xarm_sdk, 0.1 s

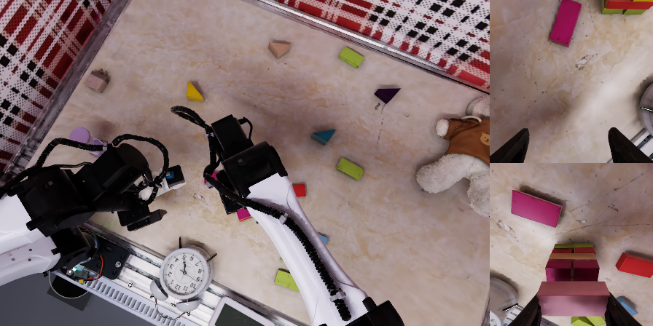R 250 22 96, -1 1 -100, 70 -71 -1, 59. L 167 196 87, 25 -25 -93, -71 -70 0, 77. Camera 162 -9 766, 21 9 -97, 42 -91 1
right.set_servo_cartesian([250.3, 21.5, 96.4, -179.4, -0.2, 44.8])
right.set_gripper_position(528)
left.set_servo_cartesian([167.2, 196.4, 86.6, -180.0, -20.8, -45.3])
left.set_gripper_position(696)

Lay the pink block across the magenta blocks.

right.set_servo_cartesian([250.7, 21.6, 96.4, -179.5, -0.2, 44.7])
right.set_gripper_position(437)
left.set_gripper_position(707)
